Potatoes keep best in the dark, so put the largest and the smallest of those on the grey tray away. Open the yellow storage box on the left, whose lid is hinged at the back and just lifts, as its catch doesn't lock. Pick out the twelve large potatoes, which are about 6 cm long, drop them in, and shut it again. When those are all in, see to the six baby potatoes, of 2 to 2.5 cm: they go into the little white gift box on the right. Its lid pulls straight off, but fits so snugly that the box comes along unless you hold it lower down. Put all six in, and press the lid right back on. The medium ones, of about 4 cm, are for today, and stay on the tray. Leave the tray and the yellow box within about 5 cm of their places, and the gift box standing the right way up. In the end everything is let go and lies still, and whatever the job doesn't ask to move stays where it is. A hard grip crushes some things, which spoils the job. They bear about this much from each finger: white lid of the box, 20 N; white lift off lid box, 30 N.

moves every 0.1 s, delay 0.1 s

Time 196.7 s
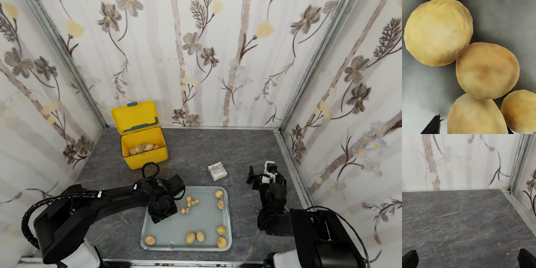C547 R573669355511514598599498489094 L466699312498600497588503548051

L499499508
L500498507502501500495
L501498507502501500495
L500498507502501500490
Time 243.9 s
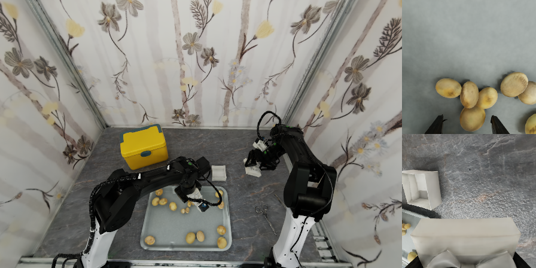C547 R565674358458591502591542500072 L491696331500600500425500434046

L497511498
L496513497
L495511496
L495510496
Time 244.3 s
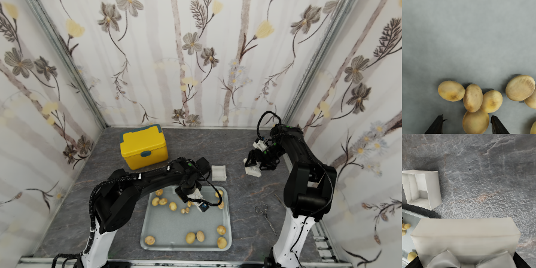C547 R565674358458591502591542500072 L492697331502600501425502434046

L495509496498499502495
L495508496498499502495
L495508496498499502493
L495508496498499502493
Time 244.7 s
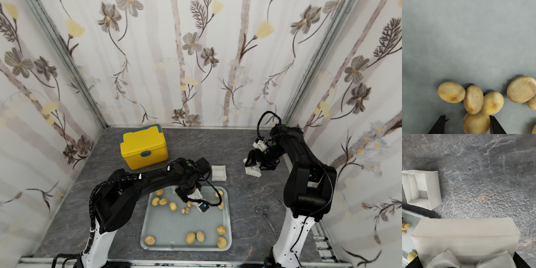C547 R565674358458591502591542500072 L492698331502600501425502434040

L495508496498499502493
L496506497498499502493
L498503498499500501493
L499500500500500500493
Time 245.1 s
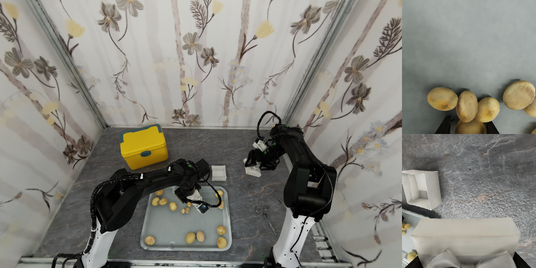C547 R565674358458591502591542500072 L491700330500600499426499433028

L499499500500500500493
L499499500500500500493
L500499500500500500493
L500499500500500500495
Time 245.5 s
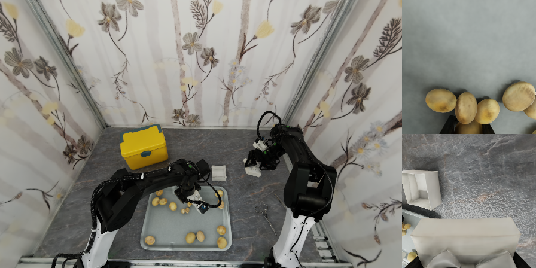C547 R565674358458591502591542500072 L491700330500600499426499433024

L500499500500500500495
L500499500500500500506
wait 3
L500488500500499499500
L500477500500497498500
L500468500500490495500
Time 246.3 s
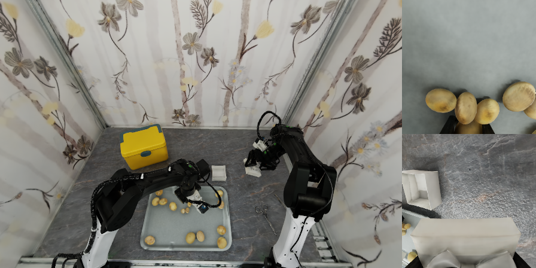C547 R565674358458591502591542500072 L490700330499600498426498433024

L504458501501484491500
L510453506502478488500
L514452510502476486500
L520461516501474485500
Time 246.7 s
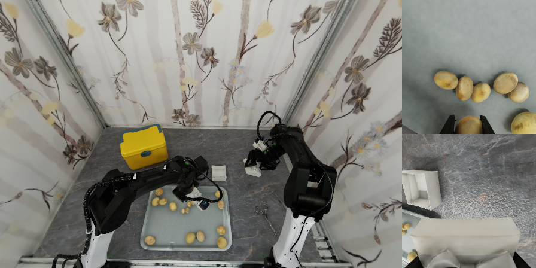C547 R565674358458591502591542500072 L491691331504600499438502421024

L523469518500474485500
L526476521500474485500
L529482523501474485500
L531489525500474485500
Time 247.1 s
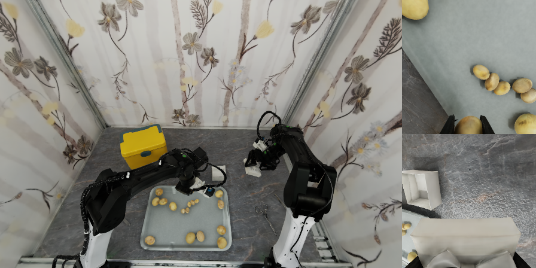C547 R565674358458591502591542500072 L495685335514599502457507410024

L532495526500474486500
L532497528500473486500
L532495529501473485500
L533492530501473484500
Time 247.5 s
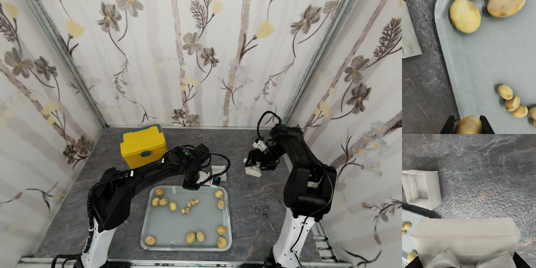C547 R565674358458591502591542500072 L502685340521598505482509402024

L534491531502473484500
L535492532502473484500
L534492533502474484500
L534492532503474484500
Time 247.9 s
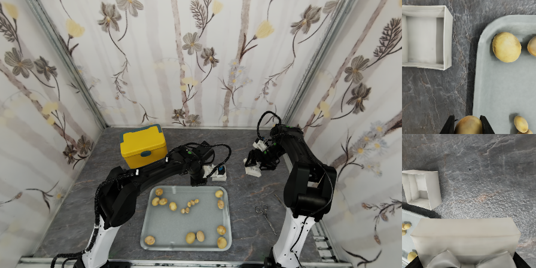C547 R565674358458591502591542500072 L509685347529595512509510401024

L535491532503474484500
L535490533504473484500
L535489535504473484500
L535489533505473484500
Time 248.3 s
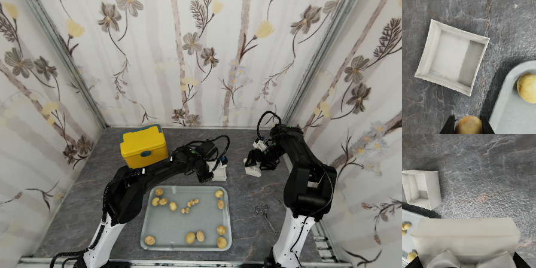C547 R565674358458591502591542500072 L516686354534592519535507407024

L535489533505474485500
L533492531505475486500
L530493530505478487500
L523494525505482489500
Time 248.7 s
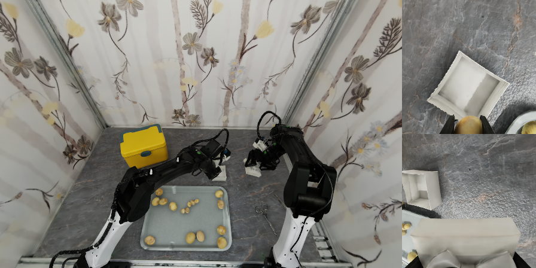C547 R565674358458591502591542500072 L524687361537589528557502418024

L519496521505488491500
L517496519505493493500
L517496517506497494500
L516496516506498495500
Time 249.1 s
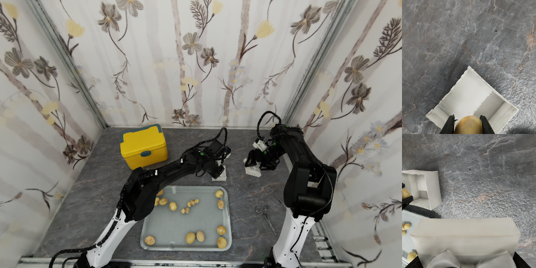C547 R565674358458591502591542500072 L527690364537587532566499425024

L514496515506499496500
L515496515506499495500
L515496514506500496500
L513495513505500496500
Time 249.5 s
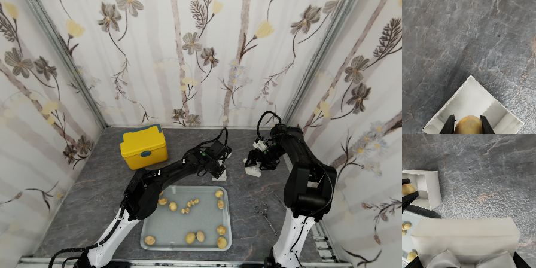C547 R565674358458591502591542500072 L528692366537587533567499426024

L512492512506500496500
L510491509505500496500
L509491509505500496500
L509491509505500496500
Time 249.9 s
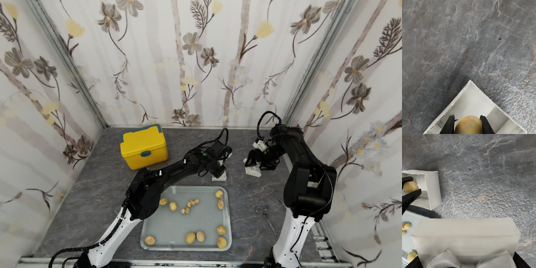C547 R565674359458591502591542500072 L529692366537587533567499426024

L509491509505500496500
L508491508505500497500
L507493507504500497500
L505495505503500498514
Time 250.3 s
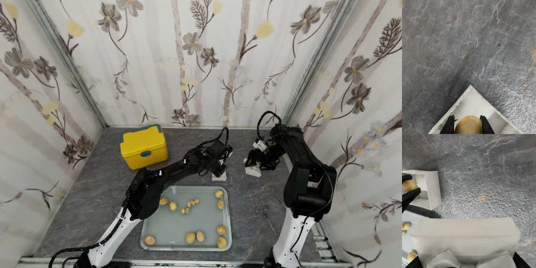C547 R565674358458591502591542500072 L531690368540585536567500426024

L503499502501500499508
hold
L500502499
L499502498
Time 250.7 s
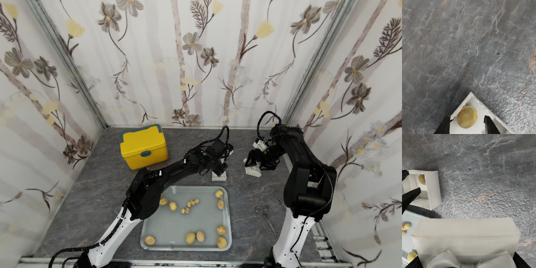C547 R565674358458591502591542500072 L532690369541584537567500426032

L499501498
hold
L499501499
L499501499
L499501499
hold
L499501499
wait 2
L496490496498501503500
L494479493497503505500
L487476483495505508500
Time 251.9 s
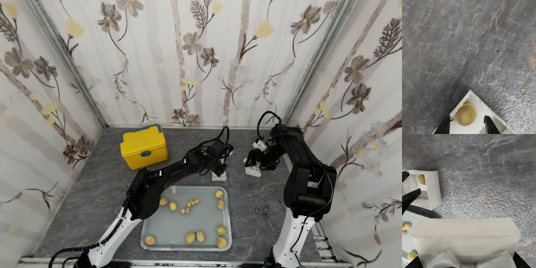C547 R565674358458591502591542500072 L531688368539585536567500426032

L479481473493506511500
L470493463489508515500
L468487459488508515500
L467478458490508513500
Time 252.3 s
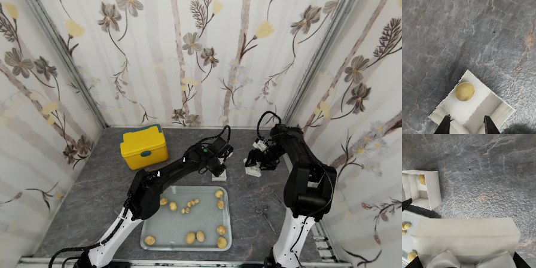C547 R565674358458591502591542500072 L526688363531591528564502423032

L467473459491508512500
L467472458492509511500
L468474459492509510500
L467479458491508511500
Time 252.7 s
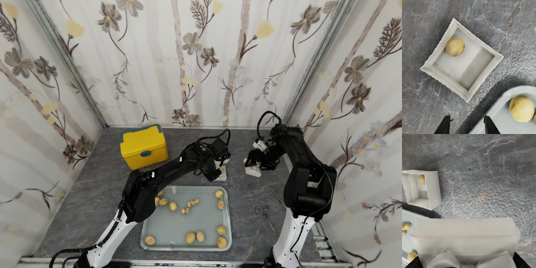C547 R565674358458591502591542500072 L516684351518597517558503418032

L467481460491508511500
L476483470493506508500
L476483472493506507500
L478483474494505506500
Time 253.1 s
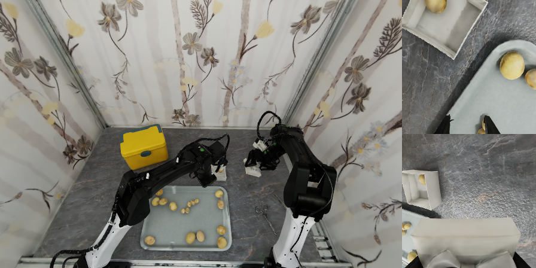C547 R565674359458591502591542500072 L510682343510599510553503415032

L478482473494505506500
L481482476496504505500
L484482479496504504500
L484484482496504503500
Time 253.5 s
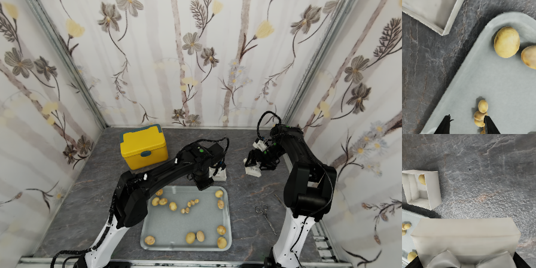C547 R565674359458591502591542500072 L506681338505600505550502414032

L485485484497503503500
L485485484497503503500
L486484484497503502500
L487484484497503502500
